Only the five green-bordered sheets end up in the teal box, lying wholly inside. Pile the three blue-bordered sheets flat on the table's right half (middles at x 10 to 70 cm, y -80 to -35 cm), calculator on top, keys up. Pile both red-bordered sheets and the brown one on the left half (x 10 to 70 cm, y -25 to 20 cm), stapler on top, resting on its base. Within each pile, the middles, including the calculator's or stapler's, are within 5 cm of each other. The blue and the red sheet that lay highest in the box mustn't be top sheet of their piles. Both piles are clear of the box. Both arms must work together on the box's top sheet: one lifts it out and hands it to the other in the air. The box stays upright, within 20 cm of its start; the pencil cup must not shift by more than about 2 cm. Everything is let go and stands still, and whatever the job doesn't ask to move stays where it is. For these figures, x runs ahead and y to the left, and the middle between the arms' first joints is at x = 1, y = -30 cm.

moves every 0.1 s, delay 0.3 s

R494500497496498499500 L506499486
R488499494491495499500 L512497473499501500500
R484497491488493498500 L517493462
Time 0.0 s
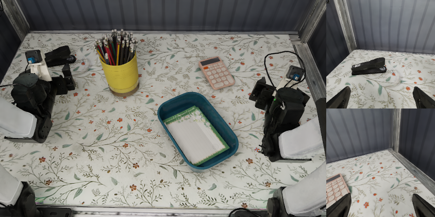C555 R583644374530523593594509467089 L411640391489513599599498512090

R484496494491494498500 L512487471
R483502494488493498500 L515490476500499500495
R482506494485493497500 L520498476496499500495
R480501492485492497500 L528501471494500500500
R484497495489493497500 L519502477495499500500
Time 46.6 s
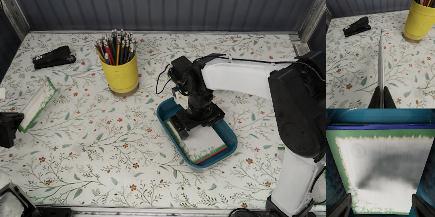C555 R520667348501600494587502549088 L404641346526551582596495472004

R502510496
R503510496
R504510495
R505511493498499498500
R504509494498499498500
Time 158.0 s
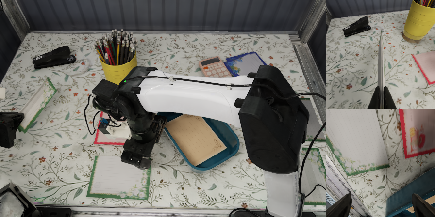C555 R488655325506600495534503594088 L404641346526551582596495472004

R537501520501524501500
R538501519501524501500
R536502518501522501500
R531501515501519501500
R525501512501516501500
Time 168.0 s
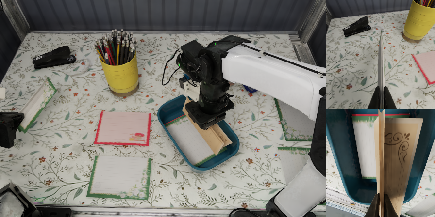C555 R525649341500600495586502551006 L404641346526551582596495472004

R480475505500490500495
R467479508500484499495
R463495505497480497495
R473510500495483495495
R473514501495482495495
R468510504497481496495
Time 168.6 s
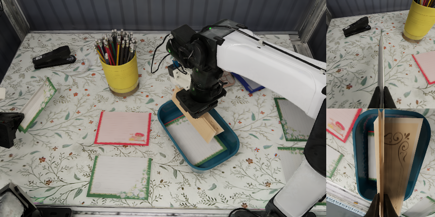C555 R517639344497600500581503559006 L404641346526551582596495472004

R469507506498482497495
R467509506498481497495
R467510506497480497495
R472510505497482497495
R469512504497480496495
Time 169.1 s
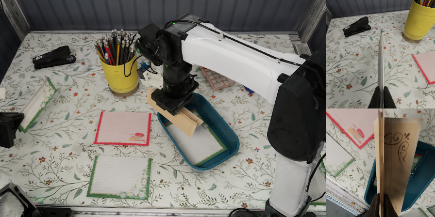C555 R502640346500600498566502576006 L404641346526551582596495472004

R467512503497479496495
R470511504497481496495
R469513503498480497495
R470513503499479497495
R474513503499482498495
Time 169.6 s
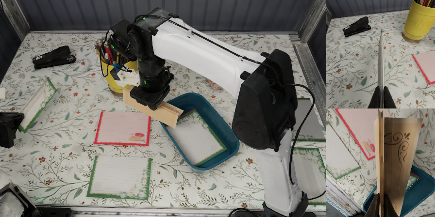C555 R488640350500600499547501588006 L404641346526551582596495472004

R476515502500483498495
R480517501500485499495
R479516502501485500495
R477517503501485500495
R471526505502483501495
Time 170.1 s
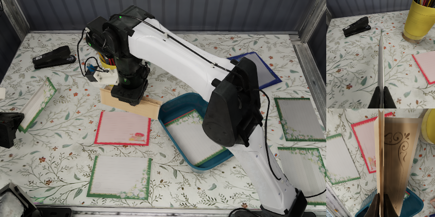C555 R475639352497600502527499596006 L404641346526551582596495472004

R468536506502482500495
R477550503498486496495
R483557504496491494495
R491555503495495493495
R494555501494497492495
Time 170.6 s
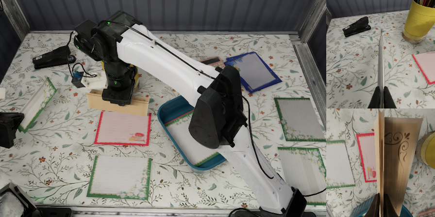C555 R466643354494600505509496599006 L404641346526551582596495472004

R496554501494498492495
R498542500495498493495
R502537497495498494495
R504530496496499496495
R503524496497499497495
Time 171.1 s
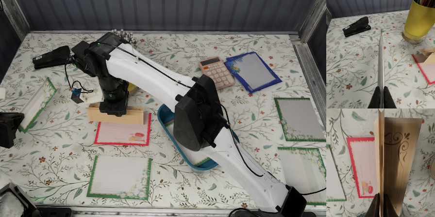C555 R462660355500600501504499600006 L404641346526551582596495472004

R500514498
R496504500500499502540
R497503500500499501540
R498502499499499501540
R499501499499499501522
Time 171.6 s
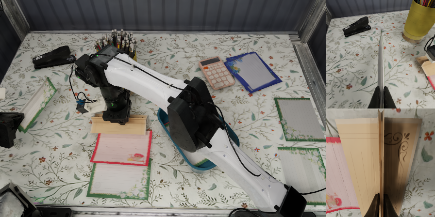C555 R464668354506600497504503600011 L404641346526551582596495472004

R499502499499499501516
R499502498499499500505
hold
R499498499
hold
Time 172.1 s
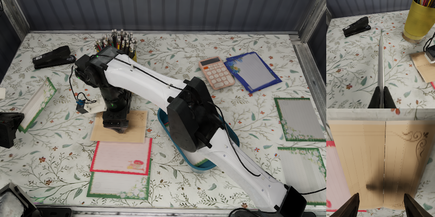C555 R464669355506600497503502600065 L404641346526551582596495472004

R499493499500500501521
R500487499500500501521
R501469499503500504514
R501451499505500507500
R502459499504500505500
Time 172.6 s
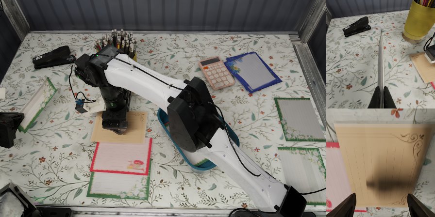C555 R463668355504600497503502600081 L404641346526551582596495472004

R500471500503500504500
R501492499
R503504498
R503505498
R502505498
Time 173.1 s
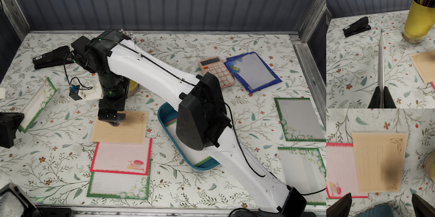C555 R462654355497600503503497600088 L404641346526551582596495472004

R501505499
R501505499
R501505499
R501504499
R501504500
R500503500
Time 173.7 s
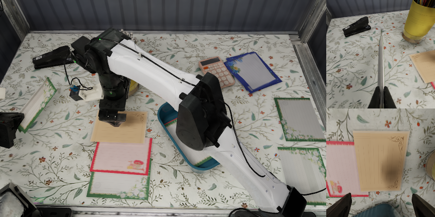C555 R463654355498600502503498600088 L404641346526551582596495472004

R500503501
R500503500
R500503501
R500502501
R500502501
R500502501
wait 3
R506506506501500501481
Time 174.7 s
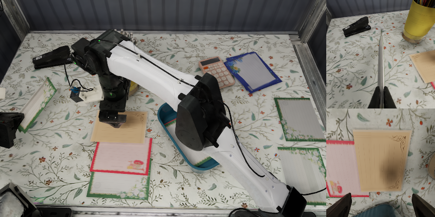C555 R463655354499600501502499600088 L404641346526551582596495472004

R511512511502500501481
R515514516503500503470
R510500524507500508480
R508491530510501512470
R506489531511500512480
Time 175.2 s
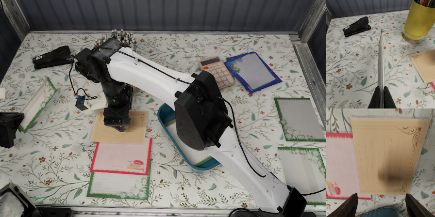C555 R467664352505600497502503600065 L404641346526551582596495472004

R506494528510499511470
R506498527509499510480
R507505528508499508478
R507509529508499508488
R502503524507499508500
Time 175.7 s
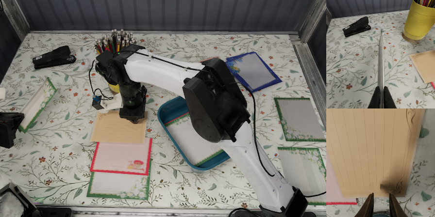C555 R474670359501600500503500600017 L404641346526551582596495472004

R499498517506499507500
R497499512505499505500
R498500508504499503500
R504509500500499500500
R510518492496499497500
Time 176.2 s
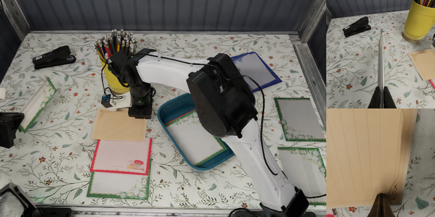C555 R477675364496600504503496600000 L404641346526551582596495472004

R511518483495499496500
R511518474494499496500
R512517469494500496500
R511517464494500495500
R511517460493500494500
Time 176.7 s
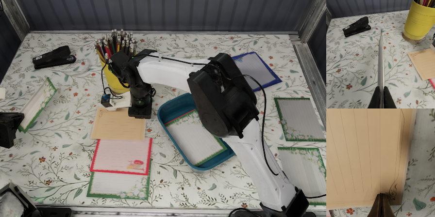C555 R477675365494600506502494600000 L404641346526551582596495472004

R511517460493500494500
R511517460493500495500
R512517461492500495500
R511517460492501495500
R511517460492501495500
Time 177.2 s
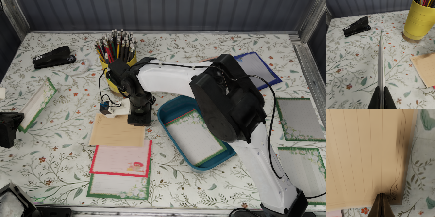C555 R476675358494599508501492600000 L404641346526551582596495472004

R512516459492501495500
R512516459492501495500
R512516467492501495500
R512516475492501495500
R512515483494501495500
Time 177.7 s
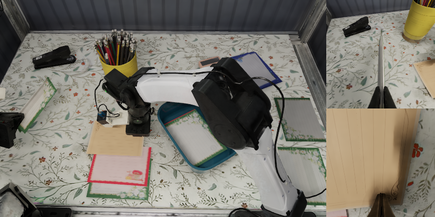C555 R476675350494599509501491600000 L404641346526551582596495472004

R512515487495501496500
R509506490496501497500
R506497493498501499500
R506491492497504498500
R506485490495506496500
R507485488494508495500
R506486489494508495500
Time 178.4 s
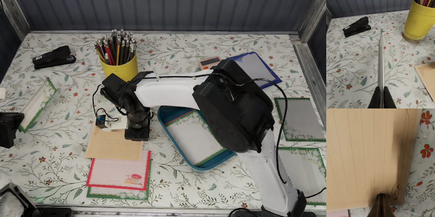C555 R476675347494599509502491600000 L404641346526551582596495472004

R507492489493509495500
R508495488492509494500
R508497487492509494500
R506498489493507496500
R504498491495505498500
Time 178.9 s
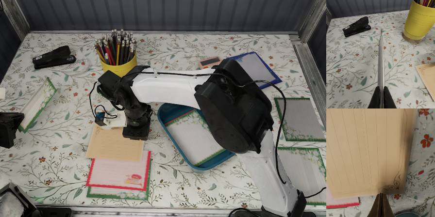C555 R477671345500600504509496599000 L404641346526551582596495472004

R502498494497503499500
R500498496
R499498497
R498498497
R498498498
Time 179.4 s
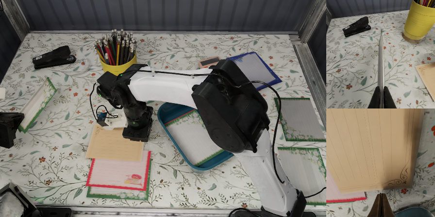C555 R479671342505600498516501599000 L404641346526551582596495472004

R499499498
hold
hold
hold
R493499490500498500519
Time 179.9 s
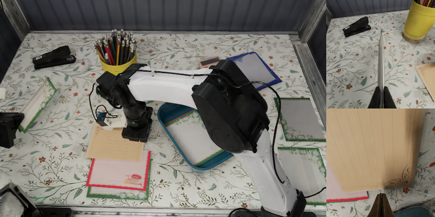C555 R479671342505600497517502599000 L404641346526551582596495472004

R487498481500497500519
R481497473501496500533
R479497471501496500520
R480498473501497500530
R482499475501498499520
R482499475501498499529
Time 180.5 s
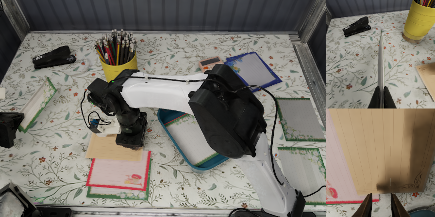C555 R474670335504600497512502599032 L404641346526551582596495472004

R482498475502498499519
R485507478502498499523
R487516482502499499514
R494518492502500499507
R496515500
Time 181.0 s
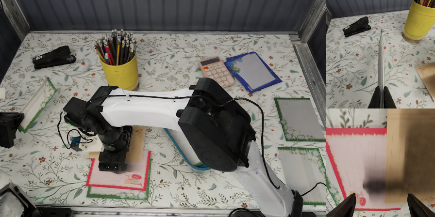C555 R465669323504600498506502600078 L404641346526551582596495472004

R498509505503502501500
R500508506
R506516502501501498500
R510522500499500495500
R510520496499500495491
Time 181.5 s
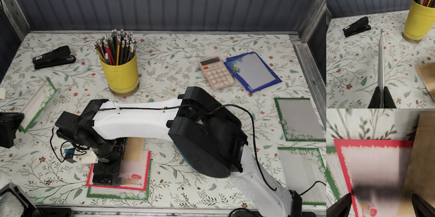C555 R462673318505600498505502600088 L404641346526551582596495472004

R508516492498500496491
R507516489498500496483
R508516486498499496488
R508516484498499496481
R508516483497499496487
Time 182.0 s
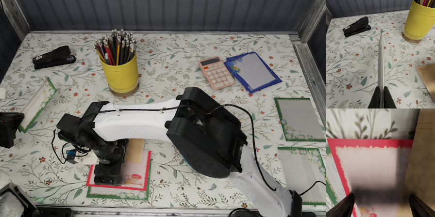C555 R463675318506600498506502600078 L404641346526551582596495472004

R509516482497500496481
R510516482497500496487
R510516482497500496482
R510516483497500496488
R509516483496499496486
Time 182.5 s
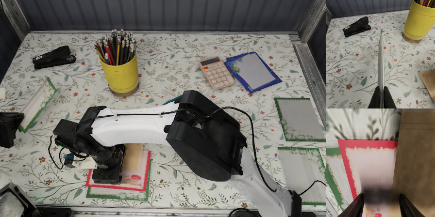C555 R462675315506600499506500600048 L404641346526551582596495472004

R510516483496499496491
R510516485496499496495
R511516487496499496500
R508512491497499497500
R506507494499500498500
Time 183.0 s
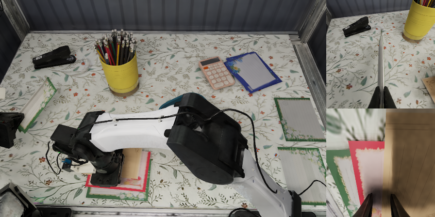C555 R462675313505600500506500600026 L404641346526551582596495472004

R505498496498500499500
R504490497497500500500
R514488508497504500487
R524486519497508500487
R530485526498511501493
R525485525500510501500
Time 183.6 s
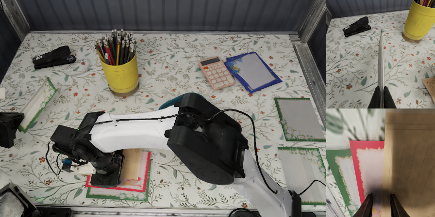C555 R462675312505600500507500600022 L404641346526551582596495472004

R519485522501509502487
R514485518502507503487
R514486515502506503500
R512486516502506504500
R509486517502505504500
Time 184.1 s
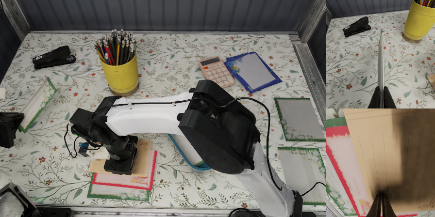C555 R471674320507600495518503598001 L404641346526551582596495472004

R507487515502505504500
R506487512502504504500
R506487511502503504500
R506487511503503504500
R506487511503503504500
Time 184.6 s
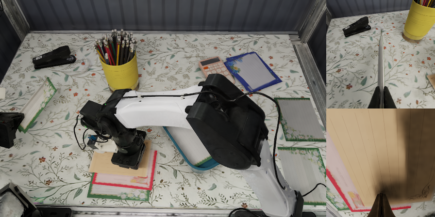C555 R476673324508600495524503597000 L404641346526551582596495472004

R504488509503503504500
R502488508503502504500
R500489507503501504500
R500489506502501504500
R501489506502501503500
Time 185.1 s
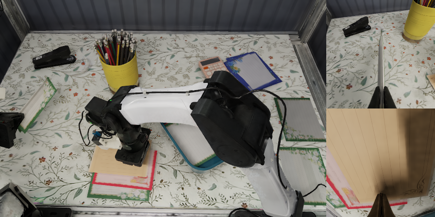C555 R478672326508600494527503596000 L404641346526551582596495472004

R500489505502501503500
R500490505502501503500
R500494504
R501498502
hold
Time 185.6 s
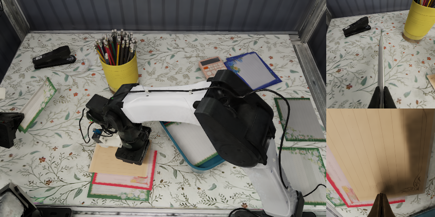C555 R478670326506600495528503596000 L404641346526551582596495472004

R501502500
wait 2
R494501487501498500500
R488502473500496500500
R484502462500495500500
R486501468500495500500
R487508470500497500500
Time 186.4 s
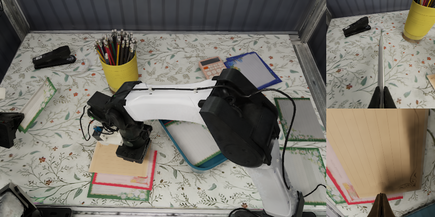C555 R478669326505600496528502596000 L404641346526551582596495472004

R487514471500498500500
R487518472500498500500
R491518478
R495519488
R500519497499501497500
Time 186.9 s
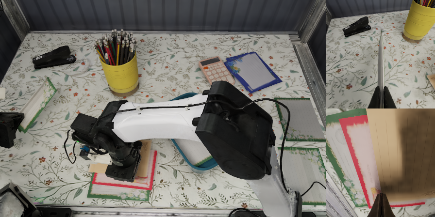C555 R472670314504600497521502598000 L404641346526551582596495472004

R501519499499501497500
R504522502500501495500
R506525503501501494500
R503523512502501495500
R500519520502502497500
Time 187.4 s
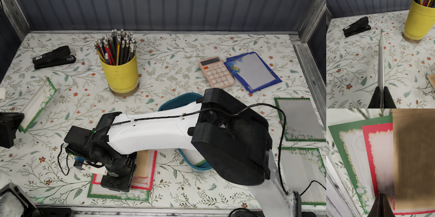C555 R470672309502600498519502598000 L404641346526551582596495472004

R497514526502501498500
R494511529
R493511527
R494511524501498497500
R498511515500497496500
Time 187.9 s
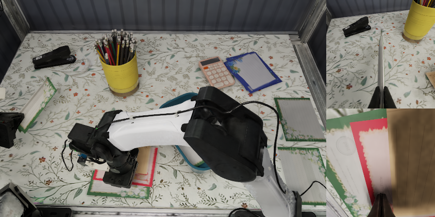C555 R470675315503600499522500598000 L404641346526551582596495472004

R499511513500497496500
R500512512499498496500
R500512513499498496500
R500512510499498496500
R501512509499498496500
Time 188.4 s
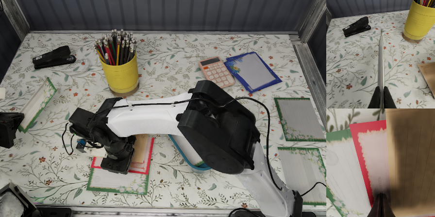C555 R467675323502600500522499598000 L404641346526551582596495472004

R501512507499498496500
R501512508499498496500
R500512509499499496500
R501512508499499496500
R501512505499499496500
